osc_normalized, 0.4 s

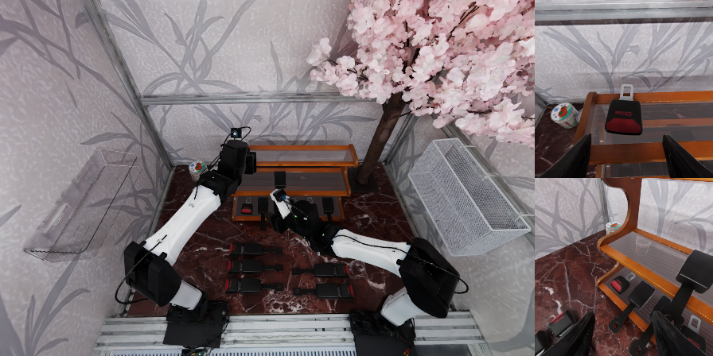R 311 66 195, 64 67 -38, 72 -69 0, 62. L 438 184 335, 91 2 -42, 2 -100 -1, 70. Camera -125 51 905, 63 5 -77, 6 -100 -1

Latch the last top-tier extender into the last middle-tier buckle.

[0.240, -0.105, -0.012, 0.006, -0.049, -0.702, -0.32, -0.001, 0.000, -0.002, 0.000, 0.000, 0.000, -0.52]
